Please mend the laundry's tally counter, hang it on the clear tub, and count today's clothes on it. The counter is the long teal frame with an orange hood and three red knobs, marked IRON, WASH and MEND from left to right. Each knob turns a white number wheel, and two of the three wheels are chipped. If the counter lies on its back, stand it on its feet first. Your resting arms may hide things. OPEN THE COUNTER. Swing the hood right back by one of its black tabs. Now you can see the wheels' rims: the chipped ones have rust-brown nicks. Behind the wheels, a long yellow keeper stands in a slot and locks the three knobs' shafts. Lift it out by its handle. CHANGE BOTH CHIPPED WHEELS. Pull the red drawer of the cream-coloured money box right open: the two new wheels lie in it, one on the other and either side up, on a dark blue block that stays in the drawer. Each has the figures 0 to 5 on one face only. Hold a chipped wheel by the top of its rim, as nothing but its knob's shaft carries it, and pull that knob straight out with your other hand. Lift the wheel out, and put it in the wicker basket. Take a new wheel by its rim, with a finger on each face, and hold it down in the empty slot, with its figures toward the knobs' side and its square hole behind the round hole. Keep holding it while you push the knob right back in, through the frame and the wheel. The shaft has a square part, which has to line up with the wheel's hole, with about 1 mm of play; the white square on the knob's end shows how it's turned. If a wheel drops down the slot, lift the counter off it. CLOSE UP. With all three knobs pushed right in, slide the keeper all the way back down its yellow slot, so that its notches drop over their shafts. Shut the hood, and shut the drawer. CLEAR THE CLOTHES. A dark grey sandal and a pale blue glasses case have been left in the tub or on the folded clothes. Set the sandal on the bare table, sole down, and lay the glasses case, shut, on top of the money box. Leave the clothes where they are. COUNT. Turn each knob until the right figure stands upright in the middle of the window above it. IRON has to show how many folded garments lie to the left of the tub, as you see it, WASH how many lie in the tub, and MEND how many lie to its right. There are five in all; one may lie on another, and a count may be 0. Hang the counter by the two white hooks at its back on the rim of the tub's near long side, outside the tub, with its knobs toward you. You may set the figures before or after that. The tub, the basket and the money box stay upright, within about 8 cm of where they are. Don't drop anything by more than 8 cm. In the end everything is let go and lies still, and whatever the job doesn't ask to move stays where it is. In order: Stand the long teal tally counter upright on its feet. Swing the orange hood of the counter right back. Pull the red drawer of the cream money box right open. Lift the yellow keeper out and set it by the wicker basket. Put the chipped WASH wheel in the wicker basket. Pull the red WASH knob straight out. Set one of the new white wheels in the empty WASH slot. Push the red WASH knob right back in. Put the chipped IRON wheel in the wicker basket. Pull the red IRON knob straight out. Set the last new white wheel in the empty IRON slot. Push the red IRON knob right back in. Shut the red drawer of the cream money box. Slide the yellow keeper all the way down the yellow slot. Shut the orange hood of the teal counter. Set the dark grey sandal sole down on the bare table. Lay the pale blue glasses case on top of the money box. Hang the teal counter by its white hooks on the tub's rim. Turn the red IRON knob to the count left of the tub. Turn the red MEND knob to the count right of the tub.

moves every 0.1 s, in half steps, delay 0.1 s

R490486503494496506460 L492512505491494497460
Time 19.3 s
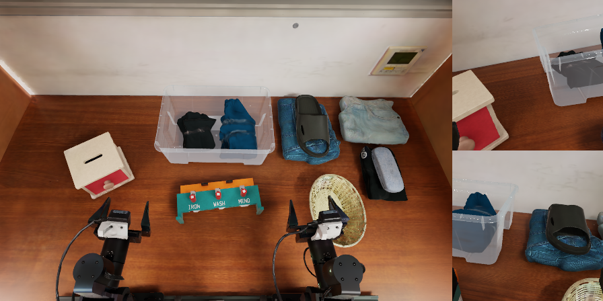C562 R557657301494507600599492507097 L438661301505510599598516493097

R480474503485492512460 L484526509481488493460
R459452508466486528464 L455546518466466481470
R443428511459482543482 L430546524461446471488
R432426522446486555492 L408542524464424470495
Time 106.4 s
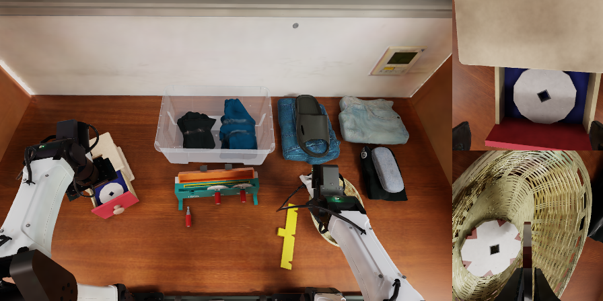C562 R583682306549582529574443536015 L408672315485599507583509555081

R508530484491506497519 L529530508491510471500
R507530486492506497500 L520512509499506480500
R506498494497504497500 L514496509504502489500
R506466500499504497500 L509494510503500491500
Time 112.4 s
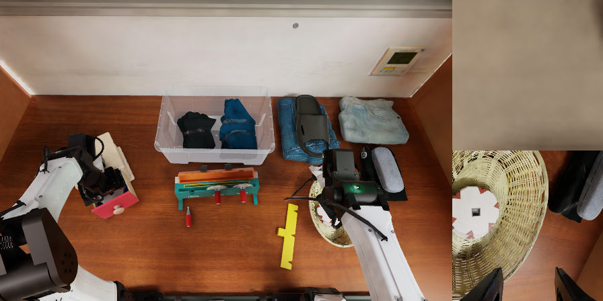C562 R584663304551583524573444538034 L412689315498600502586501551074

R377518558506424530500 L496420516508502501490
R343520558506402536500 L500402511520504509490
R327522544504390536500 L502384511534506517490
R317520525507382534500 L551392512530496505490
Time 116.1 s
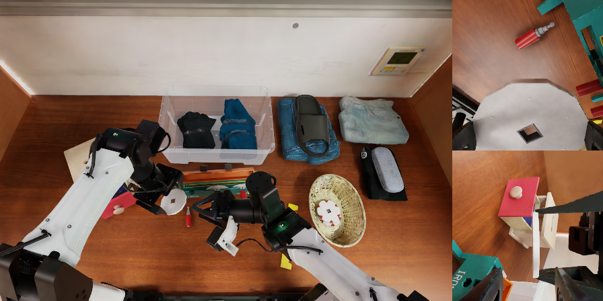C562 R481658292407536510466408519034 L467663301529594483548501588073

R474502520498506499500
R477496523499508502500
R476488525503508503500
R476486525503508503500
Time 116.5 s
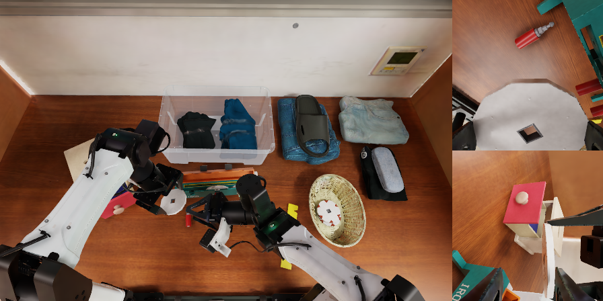C562 R478662292408537509465409521034 L467663301530594483548501588073

R480484525503508503500
R479480529505508504500
R477478528507508505500
R475478529507508505500
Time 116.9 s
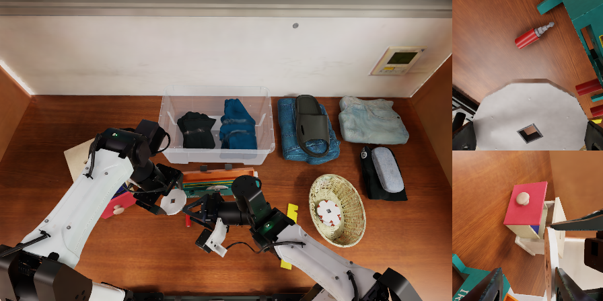C562 R476663293408537509465409521034 L467663301530594483548501588073

R479480529505508504500
R484478526505506504500
R488476528505506504500
R489476526505508504500 L504498499
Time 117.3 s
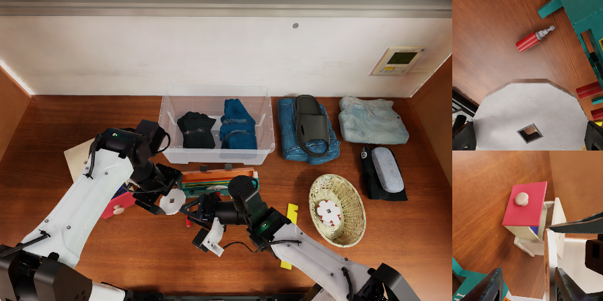C562 R475663293408538509465409521034 L466663301528595483548501588073

R489476526504508506500 L504498499
R489476526505506504500 L504498499
R491478524505506504500 L506498500
R495484515505504504500 L504500499
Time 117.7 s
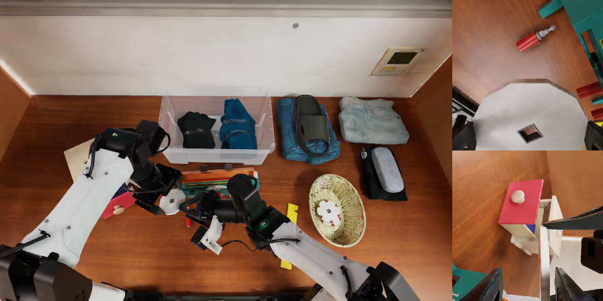C562 R473660296407536512467408519034 L467663300530594482548501588073

hold
R503506499 L495502502
R503506497 L495502502
R503506497 L495502502
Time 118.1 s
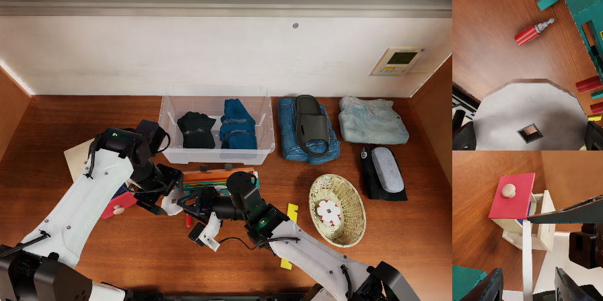C562 R473659297407535514468407519034 L468663300531593482548501588073

R503506497 L495502502
R503506497 L495502502
R503506497 L497502503
R503506497 L497502503
R503506497
R501506496
R501506496
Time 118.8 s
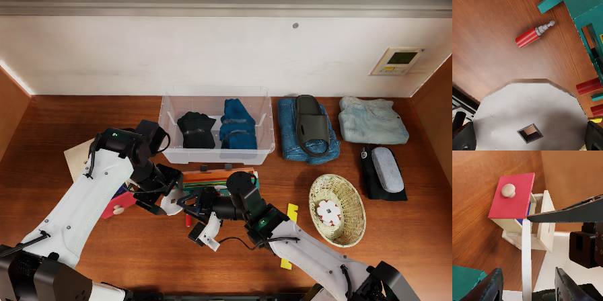C562 R473659296407535514468407519034 L467663300530594483548501588073

R501504496
R501504496
hold
hold
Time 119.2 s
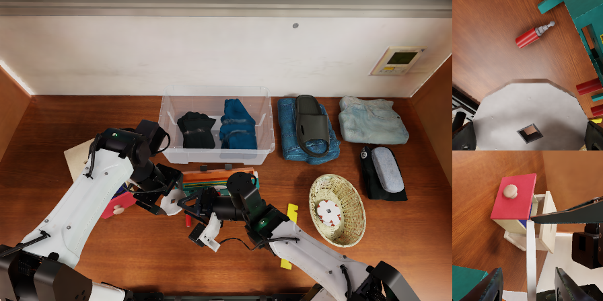C562 R473660296407535513468407520034 L467663300530594483548501588073

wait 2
R498498499
R497496501
R499496502500500500465
R499496502500500500465
R499496502500500500489
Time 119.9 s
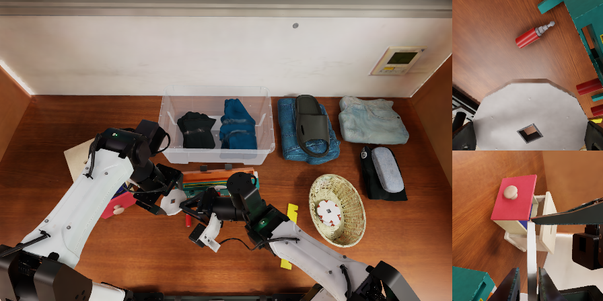C562 R473660296407534513468407519006 L467663300530594482548501587073

R500500500499502497495
R500500500499502497495
R501500503499502497495
L502500501501500498518
R501498503 L503498503501500498518
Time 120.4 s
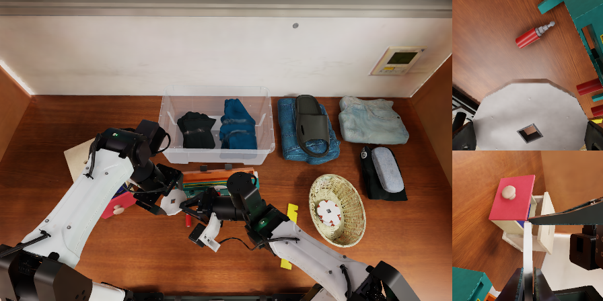C562 R473660296407535512467408520006 L467663300529594482548501587078

R498494506 L484490514503498503511
R497486509505504504495 L468480525507498509500
R520476509505504504495 L444474526512500519500
R542468507507506505495 L424474523513502528500
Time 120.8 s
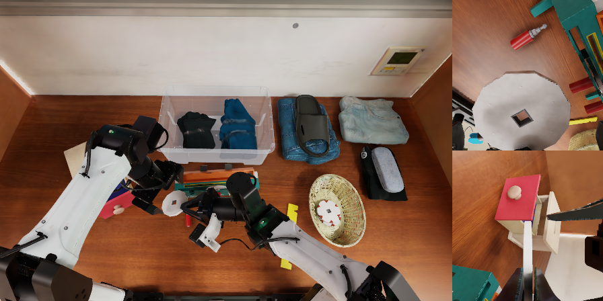C562 R474661296408537513466408521006 L464659303527595487548498587089

R570450500510502508495 L436490490525524532460
R587438489514496509495 L455504458535544534460
R559436507493498502495 L466516428547564534463
R522432527474500495495 L473524420555576535481
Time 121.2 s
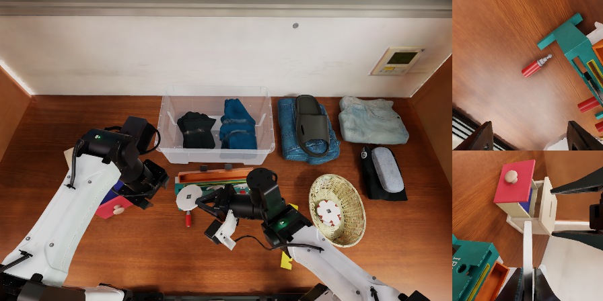C562 R487655297409539517466409525006 L458659300512599501563491577041

R475428563455512488495 L470540425560580539491
R449430588442526483495 L465554432561580543500
R440458591430540475495 L459570443561580548500
R437478586425550467495 L458580453563580550500
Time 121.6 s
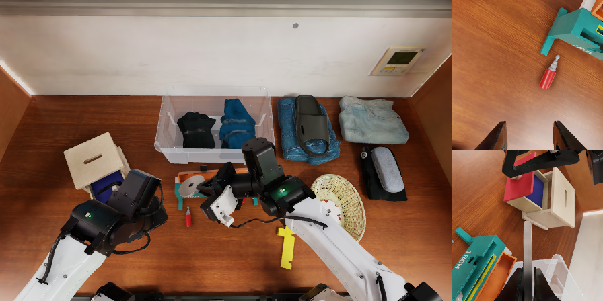C562 R482647308417555509459429557006 L456665288506593536591480537032

R446494574427560461495 L473594469563572555500
R452504568431566456495 L488602481562562558500
R470520547436570447495 L516596504559532555500
R482534532440574442495 L530586524558504546500
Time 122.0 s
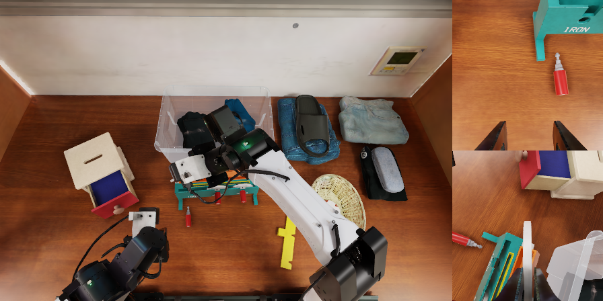C562 R475649315439579500466474590006 L460680284510575566599493492032

R498550518455564448495 L534564536557480531500
R507562511471554458495 L523552536557466518500
R507560511485536476495 L519524535555464501500
R500554513496522488495 L514506531554466492500
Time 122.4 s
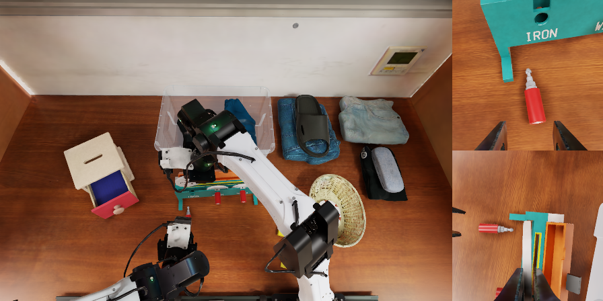C562 R476658316461592495489501599006 L473691291501555583600505496032

R497540508499512496495 L495496519539474493500
R498526499499506497495 L478494507523482500500
R496508499 L478490503513488500500
R494502500 L483494500509492499500
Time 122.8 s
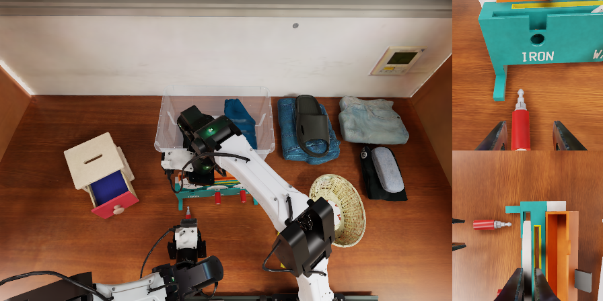C562 R477663317463593495494502600006 L474691293494543590600501506032

R494500500 L487498500504494499500
R494500500 L488500498
R494498498 L491502497
R496496499 L492502497
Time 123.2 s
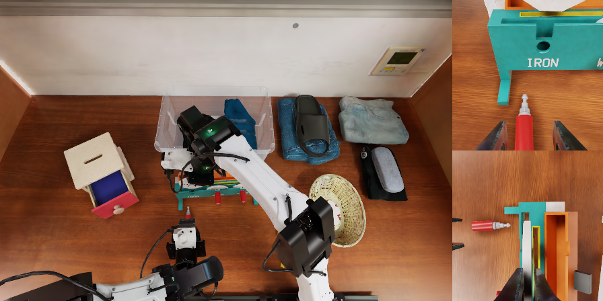C562 R476664317463593496494502600006 L474690293493541591600500508032

R498496499 L492504497
R500496500 L494504498
L494504498
R500494500 L496504499
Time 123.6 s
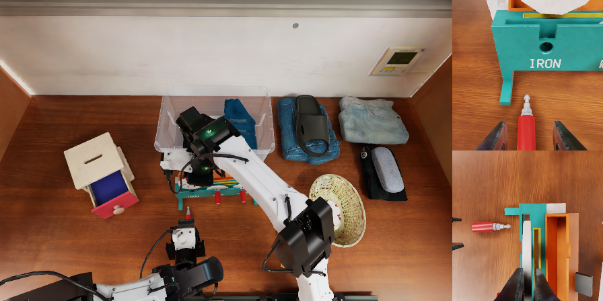C562 R476664317462593496494502600006 L473690293492541591600500509032

R500494500
R500494500
R500494500
R495494496503500503495 L494524498498502506500
R492494493 L489544496497502508500
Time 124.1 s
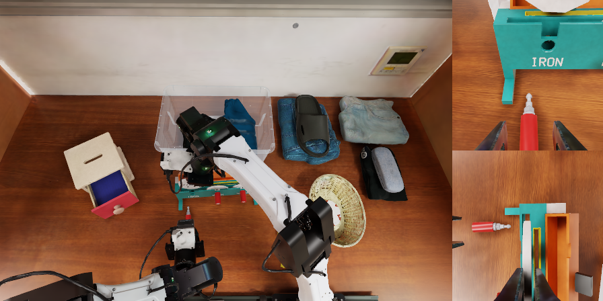C562 R476664317462592496494501600006 L473691293492541591600500509032

R493494491502500505495 L487546495497502509500
R498496495 L491540501497502508500
R501498496 L500532506
L500526506
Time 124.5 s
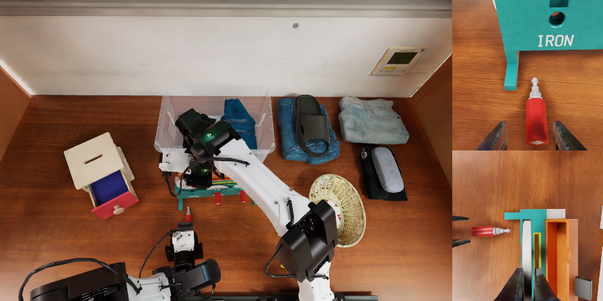C562 R475663316461592498494500600006 L472699293492541591600503508032

R501504498 L501520509499502502500
R501506498497500501495 L505516515499502497500
R501508496 L505516515498502499500
R501506498 L501514509
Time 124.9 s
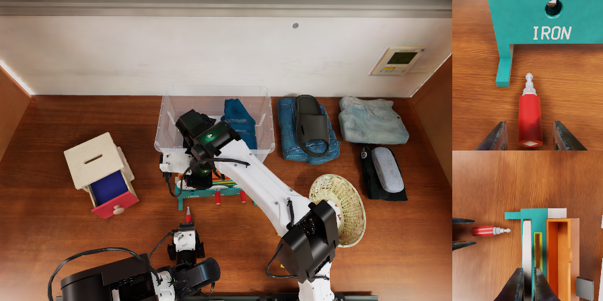C562 R475664316461592498494500600006 L473701294493540592600500508032

R501510498 L501508504
R500512500 L501504504
R498514499 L501502504
R497512501 L501502504
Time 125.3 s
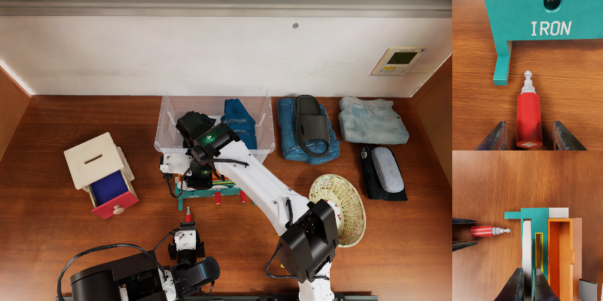C562 R475666316461592498494500600006 L473702294493540591600501507032

R498508499 L501502504
R500506500 L501502504
R501506498
hold
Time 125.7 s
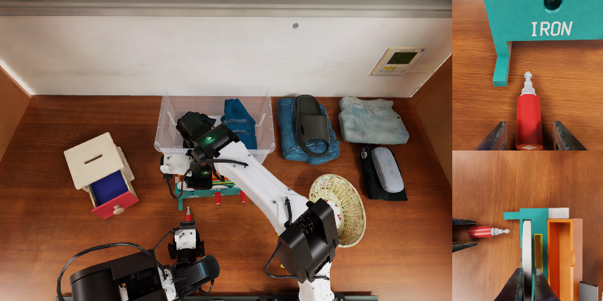C562 R475666316461592498494500600006 L473702295493541591600501507032

hold
hold
hold
L504496501501500496475
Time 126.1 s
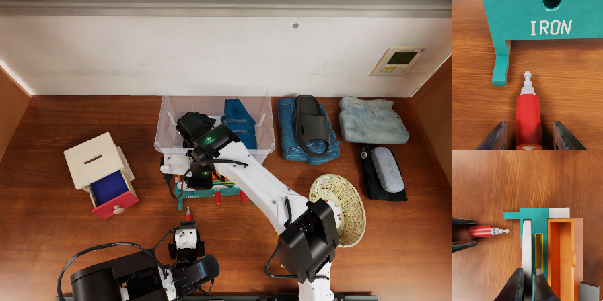C562 R475667316461592498494500600006 L473702295494541591600501506032

R501502498 L506494502504500495475
R501510498 L509472503503500492490
R503520497 L512450502503500491492
R503524497 L524428509506498479492
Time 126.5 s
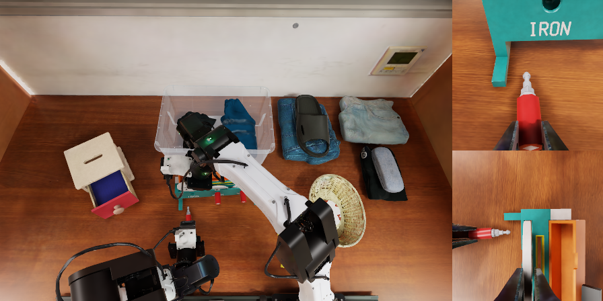C562 R475669316460592497494500600006 L472700295494542591600502506016

R503522497 L538422514508496467492
R504512495 L534442512505498470490
R503514497 L527452518503498469490
R503518497 L519458524501500468490
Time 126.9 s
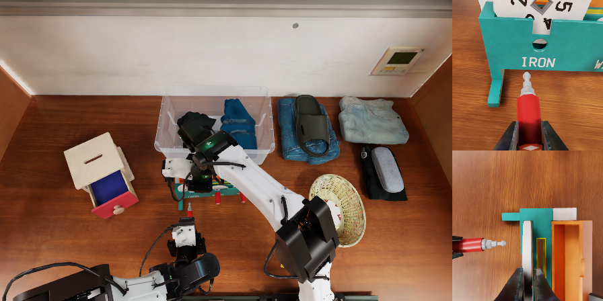C562 R475672316460592497494500600006 L475692296497540591599491507016

R503516497 L519466519501502475490
R503518497 L519476511502504484490
R503520497 L516486504501504492490
R503518497 L511488504502502494490
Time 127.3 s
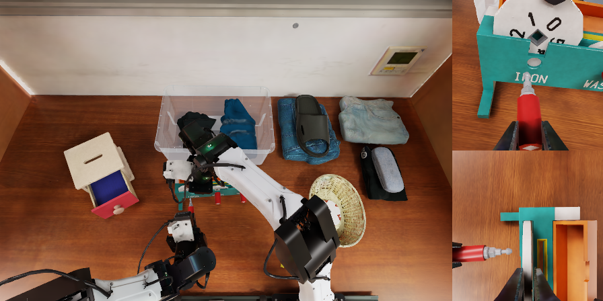C562 R475675316460591498494500600006 L476689298501541591598483507016

R503516497 L509488503502502494490
R503518497 L509488503
R503520497 L508488503
R503516497 L506490502
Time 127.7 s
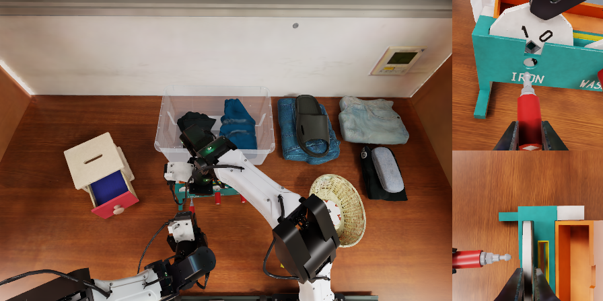C562 R475678316459591498494500600006 L477688298502540591598481506016

R503516499 L506492502
R500518500 L504494501
R500520500 L504496501
R500518500 L504496501
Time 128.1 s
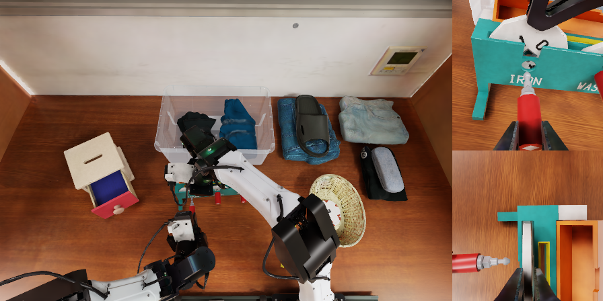C562 R475679316459591498494499600006 L477688298502540592598481506016

R502516501
R502514501
R502514501
R500514500
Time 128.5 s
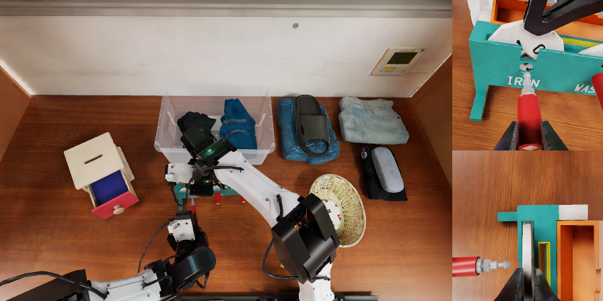C562 R475679316459591498494499600006 L477687299503540592598480506016

R500514500
R500514500
R500512500
R500512500
R500512500
R500510500
R500504500
hold
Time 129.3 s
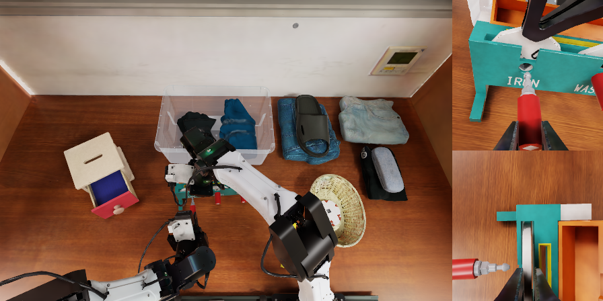C562 R475681316460592497494500600006 L477687299503540592598480506016

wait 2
R503500499 L498502506499498502490
R503502499 L496506511
R504502499 L494508511
L495512513498500506490
L499512515497502508490
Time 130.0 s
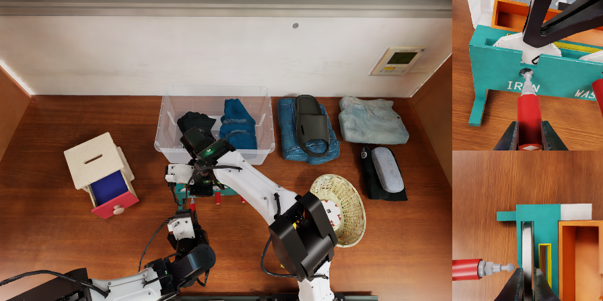C562 R475681316460592497494500600006 L477687300502539592598479507016

L500512513497502508490
L501510509498502506490
L501510504
L499508502
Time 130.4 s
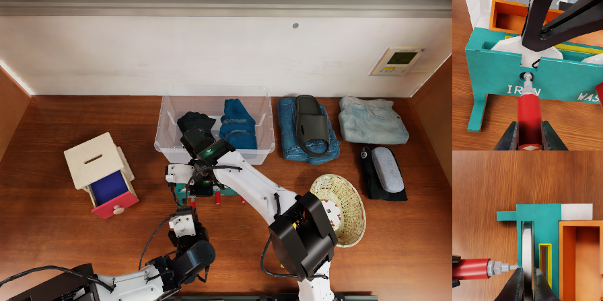C562 R475681316460592497493500600006 L477688302501540592598482507016

L499508502
L499506502
L499506502
hold
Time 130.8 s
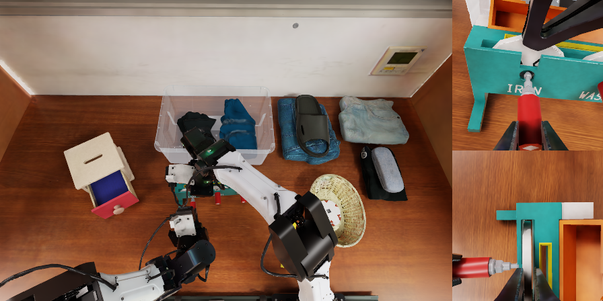C562 R475681316460592497493500600006 L477688302501540592598483507016

hold
hold
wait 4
R499496497 L498498499500500494490
R499494497 L496496499502500490490
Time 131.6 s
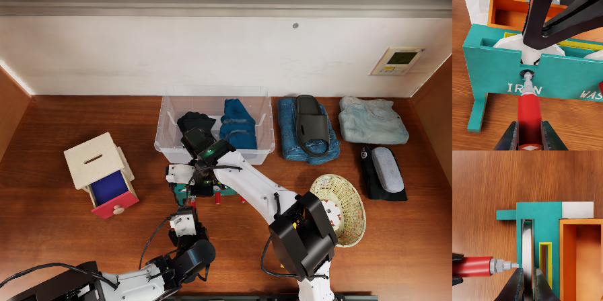C562 R475681316460592497493500600006 L477688302501540592598482506016

R499494497 L494498498501500492490
R499494497 L493500495500500494490
R500494500 L491500501
R500494500 L490500505
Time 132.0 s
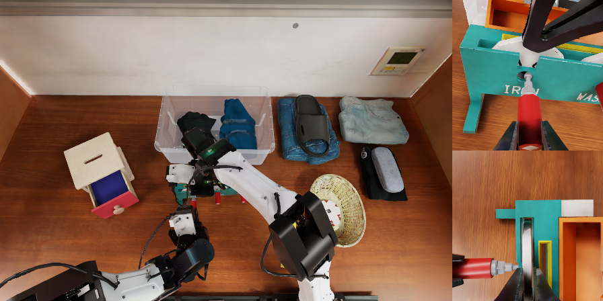C562 R475682316460592497494501600006 L478688303503540591598479506016

R498494499 L490500509
R496492499 L491500512
R496494499 L493500514
R496494499 L497500514
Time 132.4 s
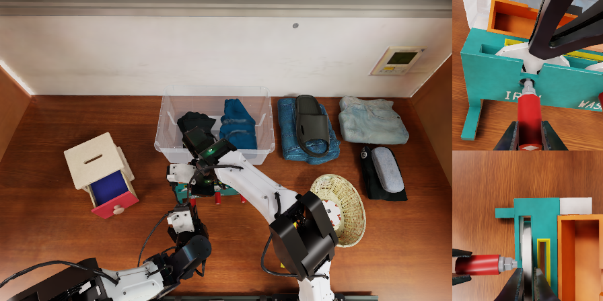C562 R475681316460592497494501600006 L477688305503540592597477507016

R498494499 L497500508
R498494499
R498494499
R498494499
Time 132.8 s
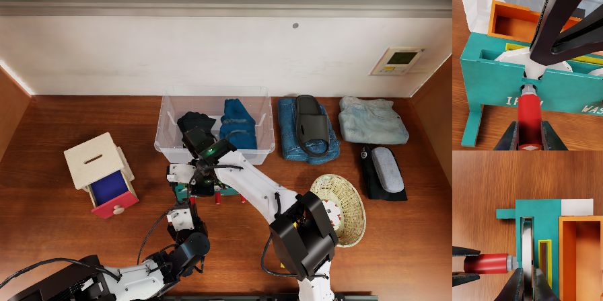C562 R475681316460591497494501600006 L477688306503540592597478506016

R498494499
R497494501
R499496502
hold
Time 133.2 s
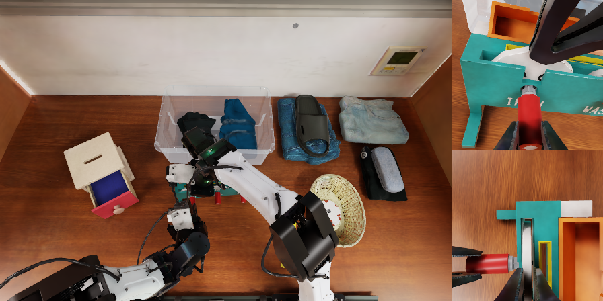C562 R475681316460591497494500600006 L477688306503540592597478506016

hold
R499498502 L501498504
L502496507
L500498506499500508490
R498498499 L498500506497500520490
L496502505499500502490
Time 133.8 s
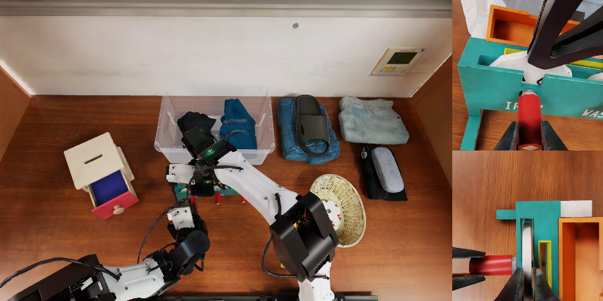C562 R475681316460592497494500600006 L477688307502541591598481506016

L498500506504500478490
L497502503501500492490
R496504494 L496504501498500518490
R496504494 L496504501498500506490
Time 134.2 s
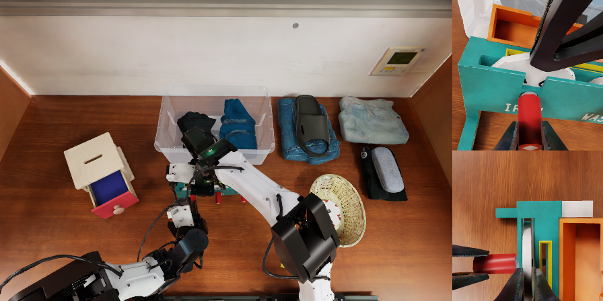C562 R476680317461592499495499600006 L477688308503540592598479506016

R496504494 L492506499499498485490
R496504494 L494506500500498489490
R496504494 L495504502497498501490
R496504494 L496504499
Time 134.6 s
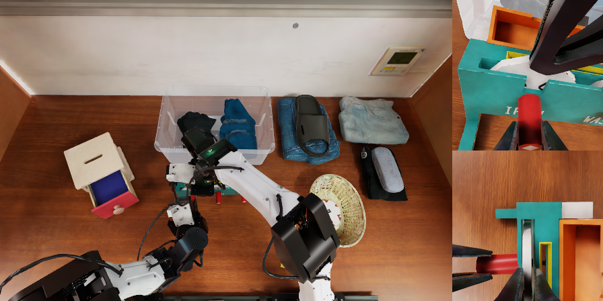C562 R476680316461592499495499600006 L477688309504539592597477506016

R498504495
R496504494 L496502499
R496504494 L496502499
R496504494 L496502499
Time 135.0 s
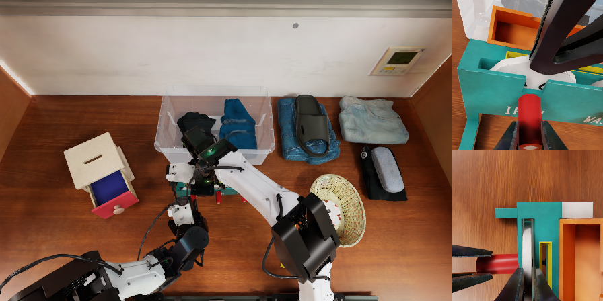C562 R476680317461592499495499600006 L477688309503540592597478506016

R498504495 L496502499
R498502495
R498502495
R497502497
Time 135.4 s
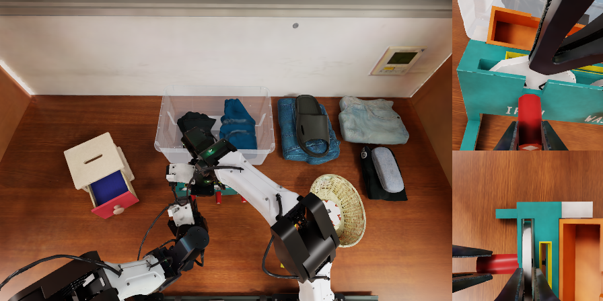C562 R476680316461592499494499600006 L477688309503540591597478506016

R497500497
R497500497
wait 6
R499500502499498502523 L500500500
R501500504499498502523
